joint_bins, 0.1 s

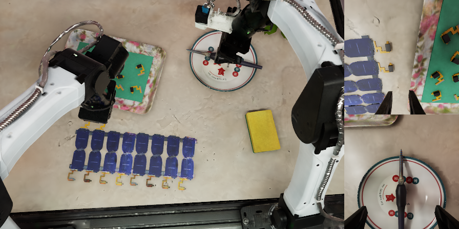R joints 5 126 109 -65 -18 -63, 452 -211 95, 10 32 -94, 93 -36 -2, 92. L joints -33 114 86 -63 -5 -108, 315 116 68, 5 9 -99, 96 -27 3, 26. Camera 92 -29 750, 27 -4 -96, -11 -99 2

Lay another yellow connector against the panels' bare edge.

128 128 128 128 128 128 254 128 133 135 126 129 142 73
